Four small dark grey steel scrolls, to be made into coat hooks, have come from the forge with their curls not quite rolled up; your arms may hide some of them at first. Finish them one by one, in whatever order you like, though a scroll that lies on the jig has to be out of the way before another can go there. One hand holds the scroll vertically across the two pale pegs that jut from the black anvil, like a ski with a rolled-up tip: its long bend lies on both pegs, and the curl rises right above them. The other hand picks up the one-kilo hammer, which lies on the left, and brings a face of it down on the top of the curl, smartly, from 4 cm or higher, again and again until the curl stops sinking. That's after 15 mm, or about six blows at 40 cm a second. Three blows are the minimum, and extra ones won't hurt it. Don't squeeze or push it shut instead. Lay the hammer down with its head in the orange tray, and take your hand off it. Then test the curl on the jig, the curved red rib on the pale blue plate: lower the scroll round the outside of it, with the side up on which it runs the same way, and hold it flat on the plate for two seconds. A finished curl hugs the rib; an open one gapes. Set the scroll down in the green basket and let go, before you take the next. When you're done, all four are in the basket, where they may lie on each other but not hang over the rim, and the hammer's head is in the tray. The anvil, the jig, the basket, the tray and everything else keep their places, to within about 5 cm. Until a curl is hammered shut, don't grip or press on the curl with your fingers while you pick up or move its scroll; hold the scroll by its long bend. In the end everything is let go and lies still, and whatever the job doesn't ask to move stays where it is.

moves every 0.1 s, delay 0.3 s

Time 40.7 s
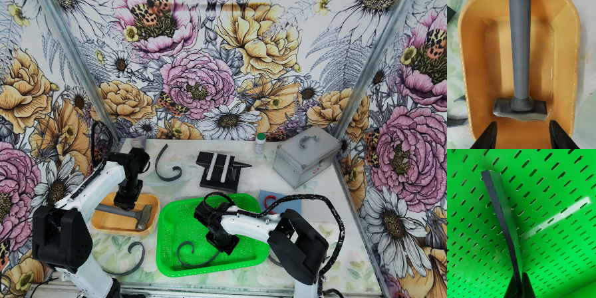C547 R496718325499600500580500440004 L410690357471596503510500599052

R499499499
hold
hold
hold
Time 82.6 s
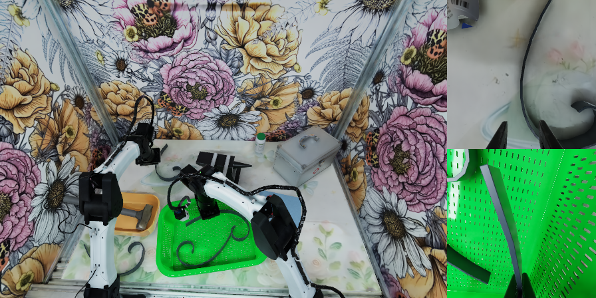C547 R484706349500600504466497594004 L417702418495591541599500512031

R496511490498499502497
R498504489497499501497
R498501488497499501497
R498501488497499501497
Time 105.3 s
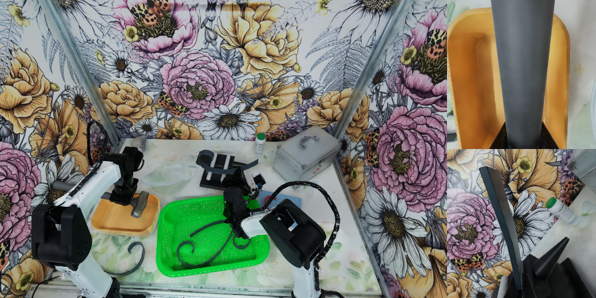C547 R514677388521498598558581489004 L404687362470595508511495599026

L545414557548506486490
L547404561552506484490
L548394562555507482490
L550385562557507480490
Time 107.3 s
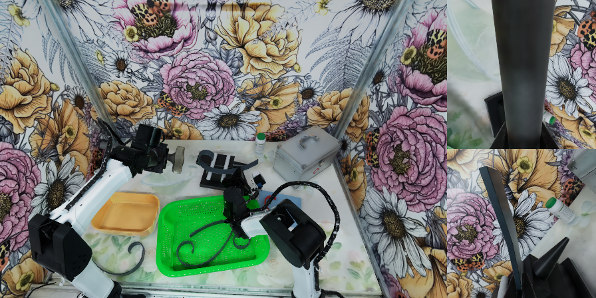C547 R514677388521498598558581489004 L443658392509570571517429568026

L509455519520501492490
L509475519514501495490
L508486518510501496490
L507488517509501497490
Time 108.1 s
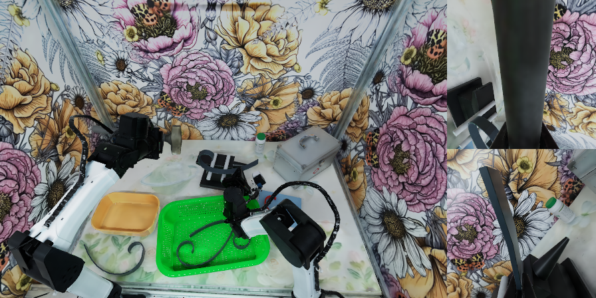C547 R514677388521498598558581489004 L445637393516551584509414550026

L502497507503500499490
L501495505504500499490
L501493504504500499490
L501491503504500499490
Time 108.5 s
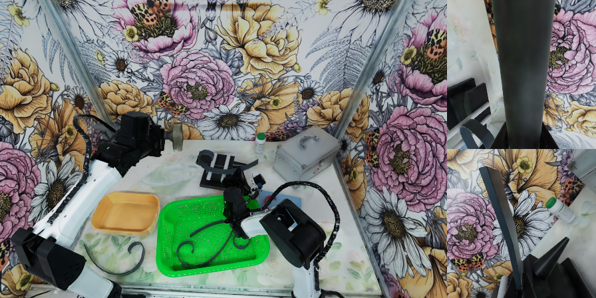C547 R514677388521498598558581489004 L446637396517549585508413549026

L501490503505500499490
L501489503505500499490
L501489503505500499490
L501489503505500499490
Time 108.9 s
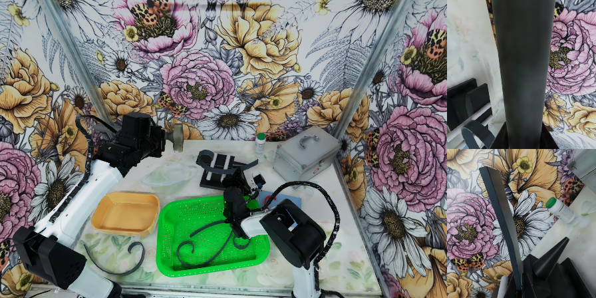C547 R514677388521498598558581489004 L446638396516550585509413549026

L501489503505500499490
L505477507513498497490
L509466511521497495490
L517458511528497493490
L523450507534497492490
L527444502537497491490
L528438497540497490490
L526437495539498489490
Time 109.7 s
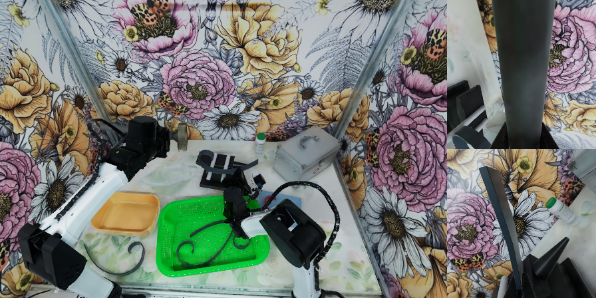C547 R514677388521498598558581489004 L451640399516540590508408539026

L522438495537498489490
L517449496529498490490
L514464498521499492490
L505472501515498493490
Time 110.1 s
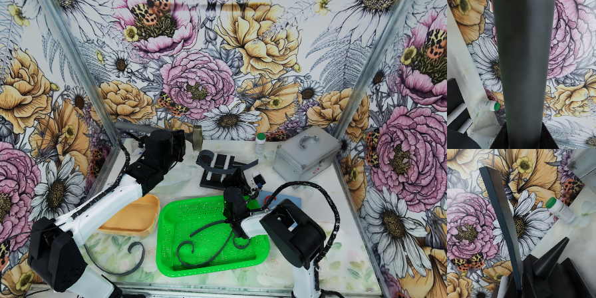C547 R514677388521498598558581489004 L465639398521518596508402517026

L501480502510498494490
L498485503508498495490
L499487503507498496490
L500487503506499496490
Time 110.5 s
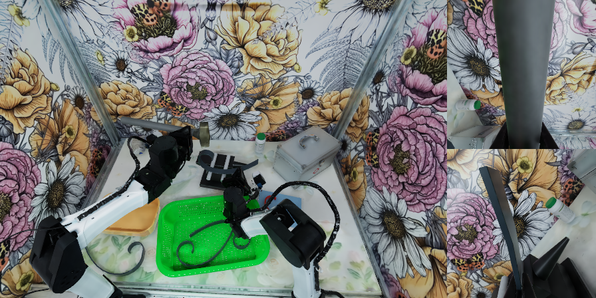C547 R514677388521498598558581489004 L469633397522505597504400504026

L500486503506500496490
L501485502506500496490
L501483501507500496490
L500482500507500495490
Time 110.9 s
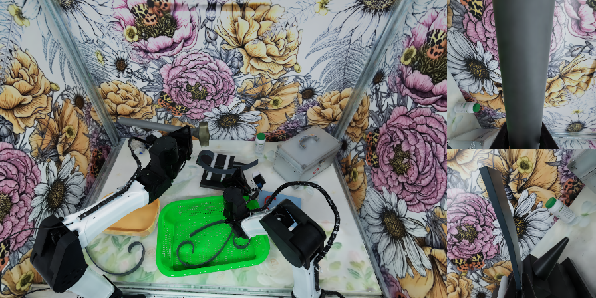C547 R514677388521498598558581489004 L468634397520505598504400505026

L500481500507500495490
L500480500507500495490
L500480500507500495490
L500480500507500495490
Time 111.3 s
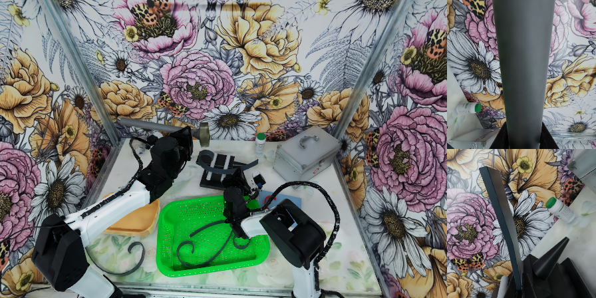C547 R514677388521498598558581489004 L468634398520506598504400505026

L499476500508500494490
L499472501510500493490
L498468502511499492490
L497465503512499492490
L497466503511499492490
L497467502511499492490
L496510501510499493490
L496554500510499493490
L496561500508499494490
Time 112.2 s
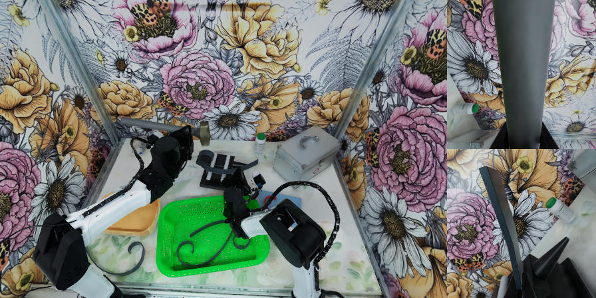C547 R514677388521498598558581489004 L469634398520504598503400503026

L497556502503499497490
L498481502504500497490
L497434501
L497427501
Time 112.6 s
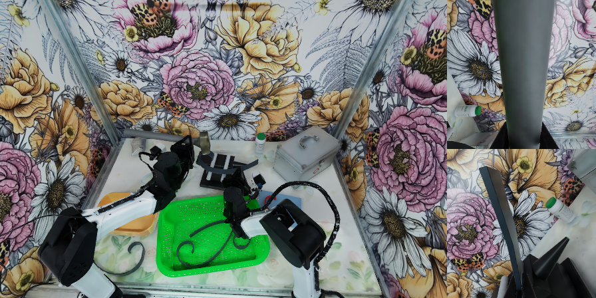C547 R514677388521498598559580489004 L468646398520495598495400496026

L495423496504500499490
L492484491506500497490
L491551489504500498490
L493569492
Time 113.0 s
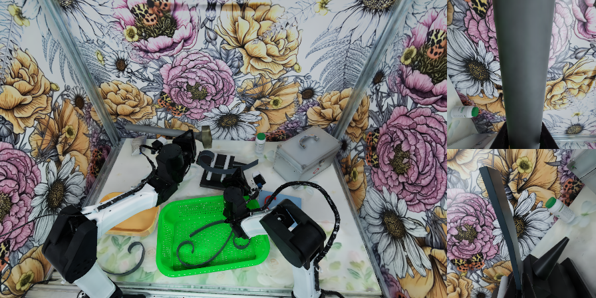C547 R515677388521499598558581489004 L470635401519498598498400498026

L496563497
L499484501
L498432500
L498425500
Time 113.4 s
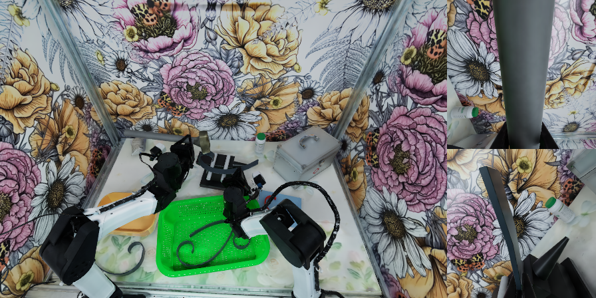C547 R514677388521498598559580489004 L468647398519495598495400496026

L496421495504501500490
L492483490506501497490
L492549489504501498490
L494568492
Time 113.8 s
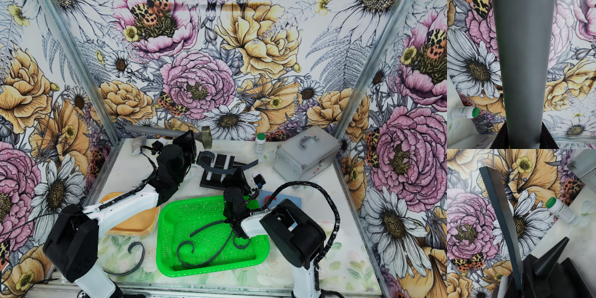C547 R515677388521499598558581489004 L470636401518498598499400498026

L497563497
L500486501
L498430500503500502490
L498422499
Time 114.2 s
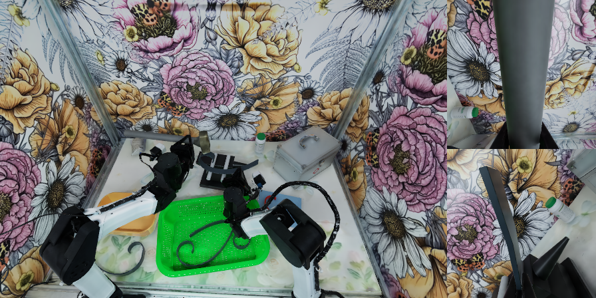C547 R514677388521498598559580489004 L468649398519496598495400497026

L495418495505500499490
L492481490507500496490
L491548489505501497490
L493568491
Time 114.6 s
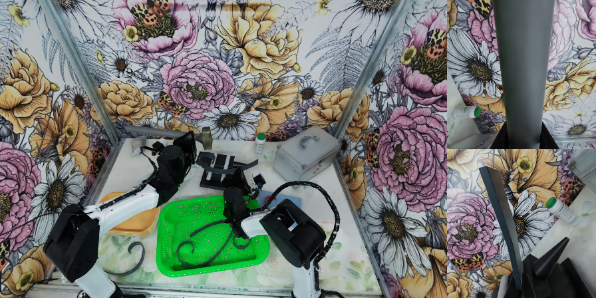C547 R514677388521498598558581489004 L470637401519499598499400499026

L497564497
L499486501
L499429500
L498422499
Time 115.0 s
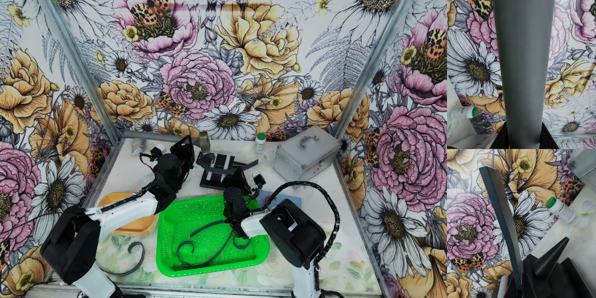C547 R514677388521498598559580489004 L468649398519496598495400496026

L495418495505500499490
L492479489507500497490
L492547489505500498490
L494567492
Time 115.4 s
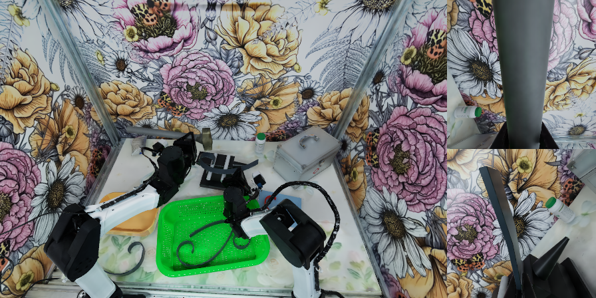C547 R515677388521499598557581489004 L470638401519499598499400499026

L497564497
L500488500
L503432498502502502490
L503424497501503502490
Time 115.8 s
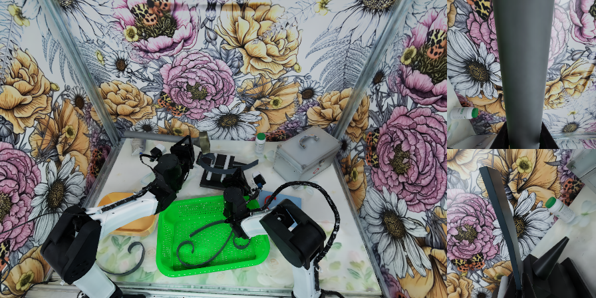C547 R514677388521498598558580489004 L466649399516495599495400496026

L500420493504503499490
L497480487507503497490
L496546487505502497490
L498567490503502499490
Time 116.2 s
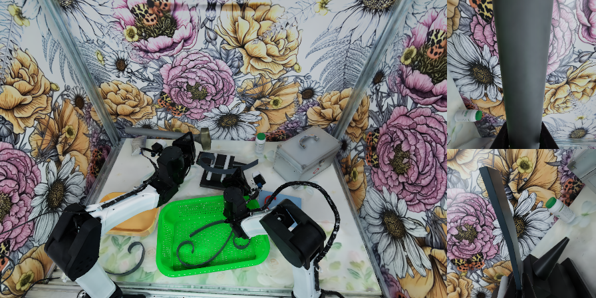C547 R514677388521498598558581489004 L469639402517499599499400499026

L501564495
L504488499
L505434498501503502490
L505426497500503503490
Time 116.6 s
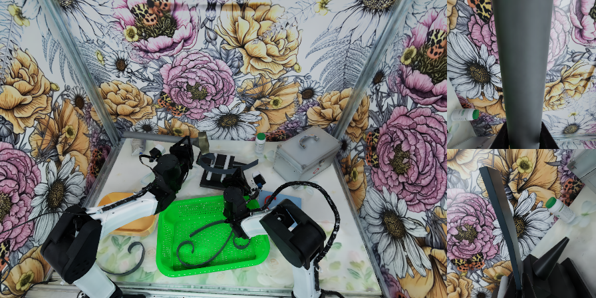C547 R514677388521498598559580489004 L466649399516494599495400495026

L502422493503503500490
L498437487506503497490
L496458486505502498490
L498474489503502499490
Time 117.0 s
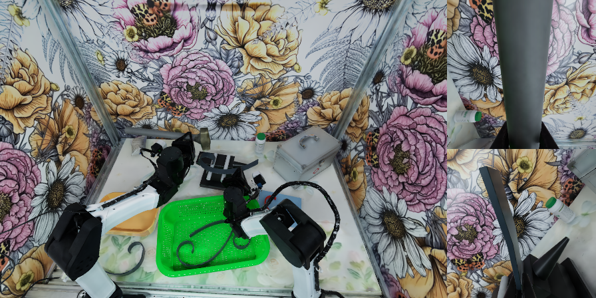C547 R515677388521499598558581489004 L468640402517499599499400499026

L499482491502502499490
L499479491504502498490
L499474491506502497490
L499471491507502496490
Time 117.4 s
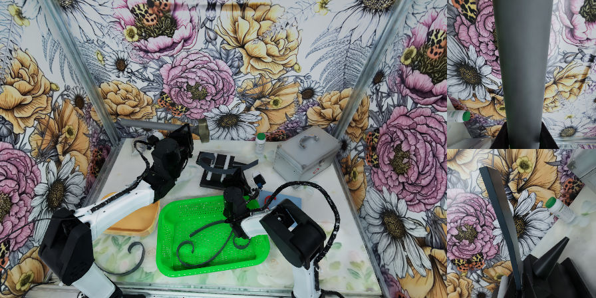C547 R515677388521499598558581489004 L467635401517499599500400500026

L499472491507502496490
L499475493506501496490
L499482496505501497490
L500489500504500498490
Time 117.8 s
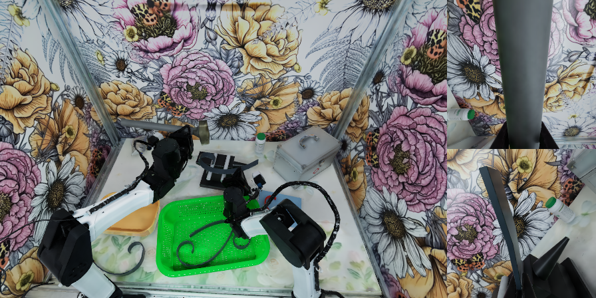C547 R515677388521499598558581489004 L468634400518499598500400499026

L500496502
L501498502
L500499502
L501498502
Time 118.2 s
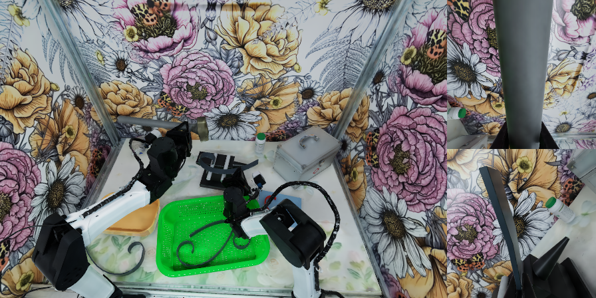C547 R515677388521499598558581489004 L467629398518496598498400496026

L501498502
L501498502
L501498502
L501498502
L502498501
L501498501
L501498501
L494495501502501498490
L488491501501503498490
R500495499 L476491498498501499490
R501490499 L462491495494497501490
R504477495498499500497 L455494487488492503490
R508465490497499501497 L454493478484490504490
R514454482491499500497 L459496472481489505490
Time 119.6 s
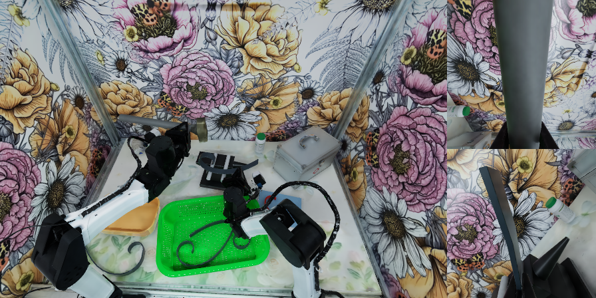C547 R514677388521498598558581489004 L464633400521502598502400502026

R518447477488499502497 L462500470479489506490
R523448474483500503497 L461511469476489507490
R525451474480501506497 L457524469472488509490
R528459477478502509497 L453535467469487511490
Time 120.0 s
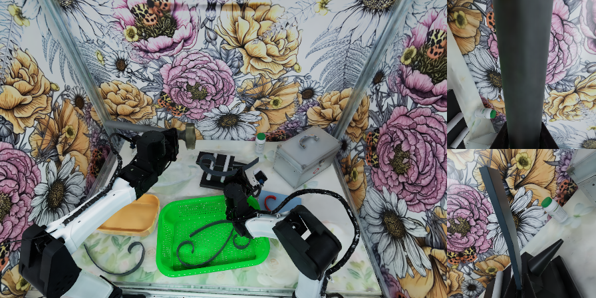C547 R517674383519512597567571478004 L454636395513524596510403523026

R532466477476504512497 L450541465467487512490
R536475475475506514497 L449545462466487512490
R537481474475507516497 L449548461466488512490
R537485474477509518497 L449553460464488513490
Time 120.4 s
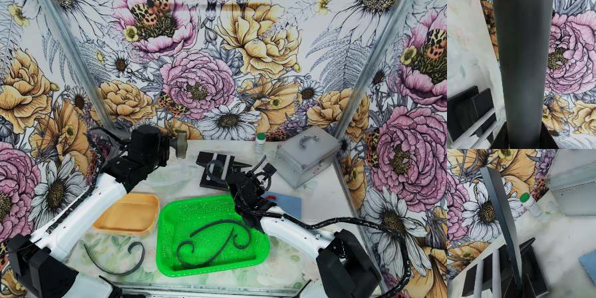C547 R526670375522541589572555457004 L445643388504550587516414549026

R537486474479511520497 L449558459462489514490
R535487477482512521497 L449563457459489514490
R532488481484513522497 L447566454457490515490
R530493486486514522497 L445566450456490515490
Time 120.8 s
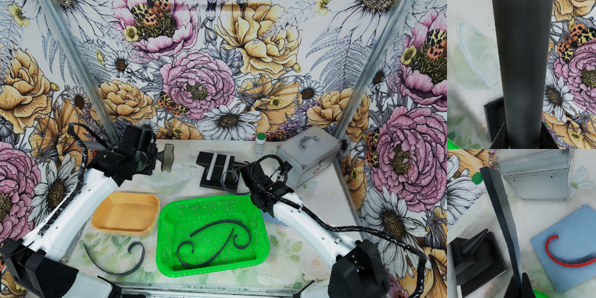C547 R541676366526573563566534433004 L432651380493571570518431571026

R527498490487515522497 L444565446455490515490
R526504495488516522497 L445563444455491514490
R525506498488516521497 L447563442455492514490
R525508503490517520497 L456563446460493512490
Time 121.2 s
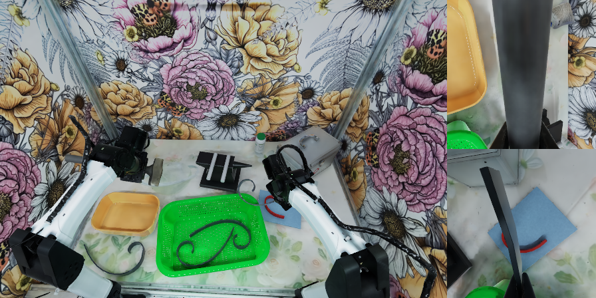C547 R555682356523591534551519416004 L420666375483587546514456589026

R525511507492518519497 L464565450465495511490
R523515514496517516497 L475560449469497510490
R527520518499516510497 L481553451472498509490
R526524521502513503497 L484539451473498509490
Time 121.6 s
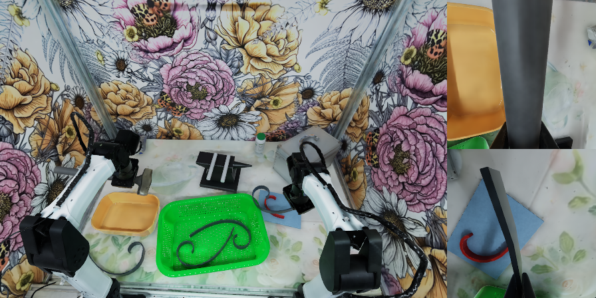C547 R565692350508600506532503405004 L409678372477593528508473596026

R527528523505512496497 L484529450474498509490
R518522518507509495497 L484525449474498509490
R508512513507506497497 L484524448473498509490
R504498516510505498497 L483524447473498509490
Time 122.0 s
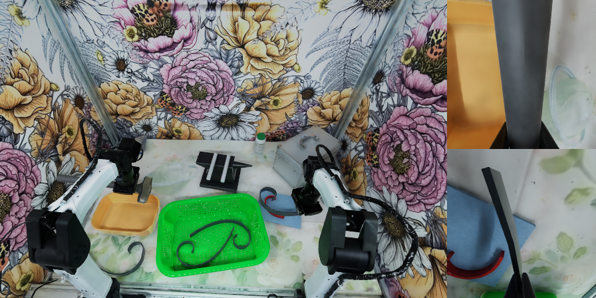C547 R572704349497600493521494402004 L408685371476594525508476597026

R503492519511505498497 L483524447473498509490
R503489521511505498497 L483524447473498509490
R503488520511505498497 L483524447473498509490
R503487519510505499497 L484522448474498509490
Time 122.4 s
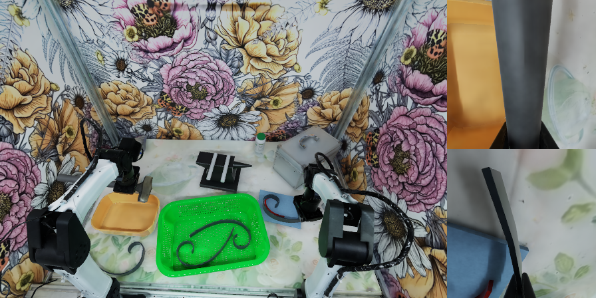C547 R574710347498600490520491402004 L408685372476594526508476597026

R503487519510505499497 L485517452476499508490
R502487518510505499497 L487508458480499507490
R501488516509504499497 L490502465483499505490
R501488513507503499497 L493500469486500504490
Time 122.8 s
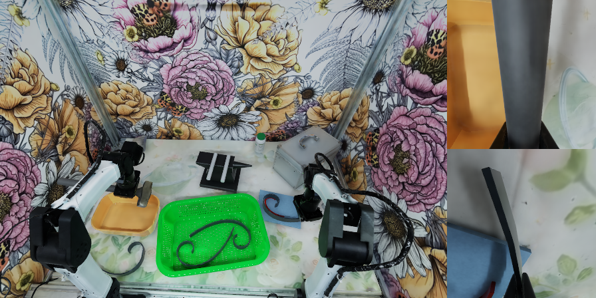C547 R574710348499600492519492402004 L406690367473595517508485599026

R501489509505501499497 L496500472487500502490
R501493505503500500497 L498501476489500501490
R500498500 L499500479490500501490
L499500483492500501490
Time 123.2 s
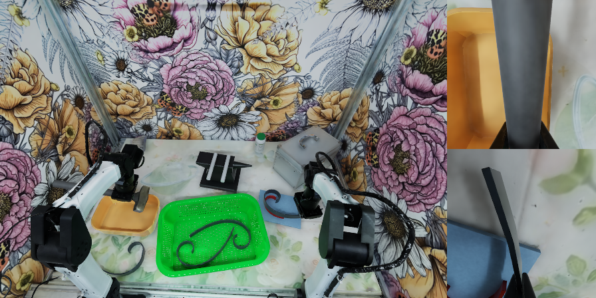C547 R574707352500600498515498401004 L404691364469594512508490599026

R499501498 L499500486494500500490
R500501498 L500500490495500500490
R500501498 L500499494
R500501498 L500499496
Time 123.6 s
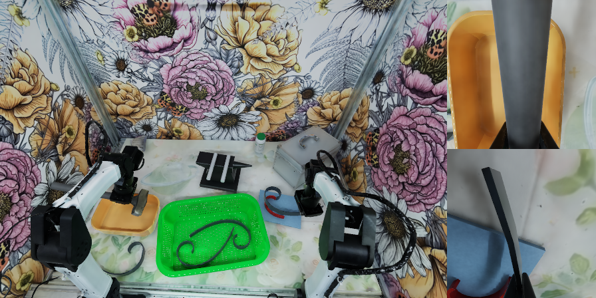C547 R575706353500600500515500401004 L404691361468595506508496600026

R499501498
R500501498
R500501498
L501499502
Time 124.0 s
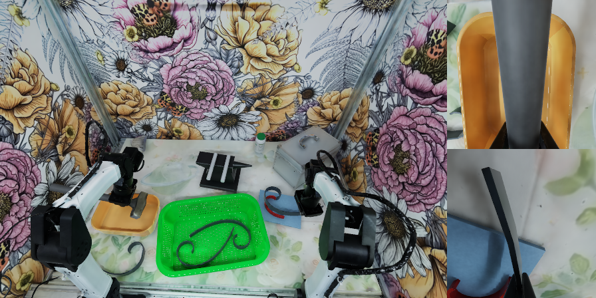C547 R575706353500600500515500401004 L404691359468595503508499600026

R499501498 L501499502
hold
hold
hold
hold
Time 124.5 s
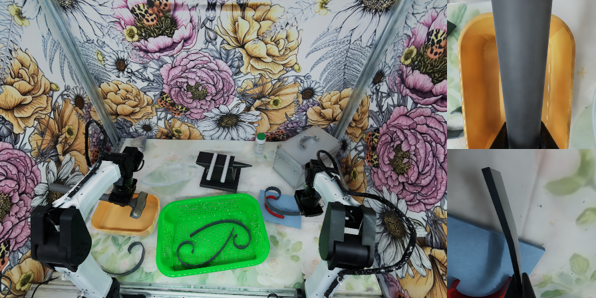C547 R575706353500600500515500401004 L404690359468595504508499600026

R500502500500500499497 L501509506503502500490
R501504501 L502516511506503499490
R501507501 L501530511506504499490
R501509502501500498497 L501541507504504499490
R500511502 L500544501502504499490
R500512503 L500543499501503499490
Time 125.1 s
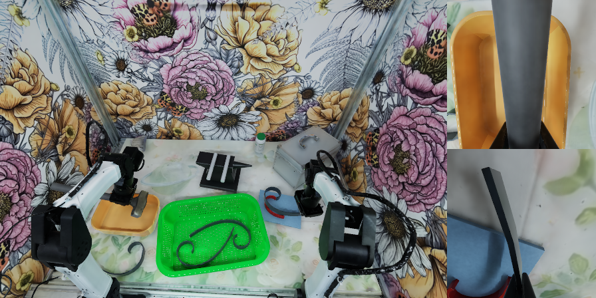C547 R575707352500600499515499401004 L404694361469595507509496600026

R500510503 L500537500
R499509503 L500531500501501499490
R499507503 L500523498500500499490
R499505503 L500519495498500500490
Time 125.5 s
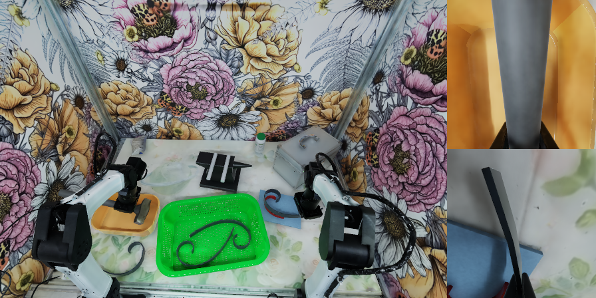C547 R575709351500600499515499401004 L403706359468595506511498599026

R500503503 L500514494
R500503503 L499511494
R500502502 L499509494
R500502502 L500508494
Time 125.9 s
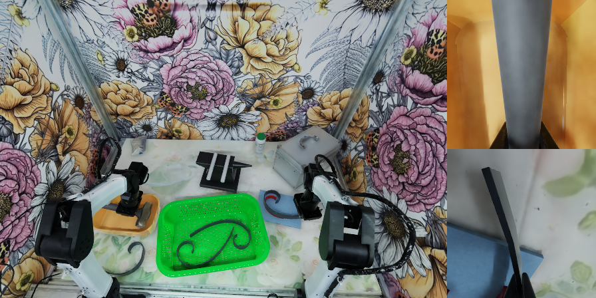C547 R574711351501600500516500401004 L403710359468595505512498599026

L500508494
L500508494
L500507495
L500504497
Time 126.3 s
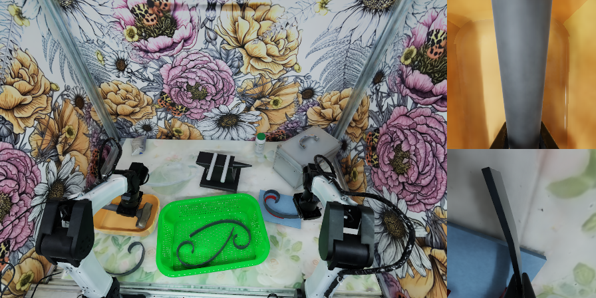C547 R574711352502600501516501401004 L403711359468595505512499599026

L500503497
L500503497
L500503497
L500503497
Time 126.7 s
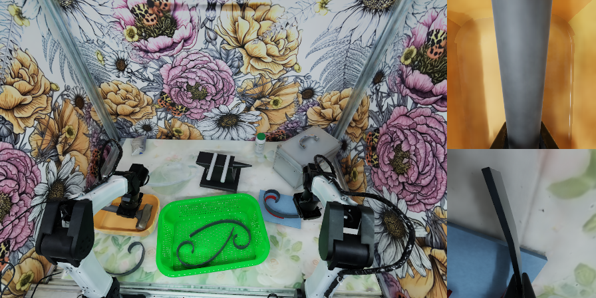C547 R575711352502600501516501401004 L403712358468595505511499599026

L500503497
L500503497
L500503498
L500503498
L500503498
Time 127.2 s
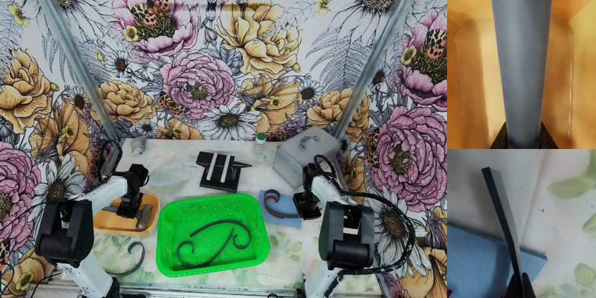C547 R575711352502600501516501401004 L403712358468595505511498599026

L500503498
L500503498499500500526
L500502498499500500526
L500502498499500499523
L503500500
L503500501
L503500501
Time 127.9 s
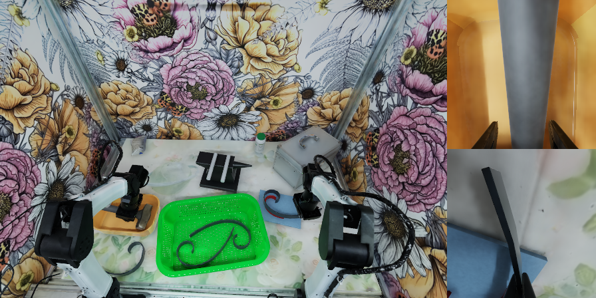C547 R575711352502600501516500401004 L402712357467594505511499599051

L503500501
R500501500 L505495497499499498500
R500502501 L506489494497499498500
R500504501499500499497 L511475492497499498500
R500506502 L515462493497498497500
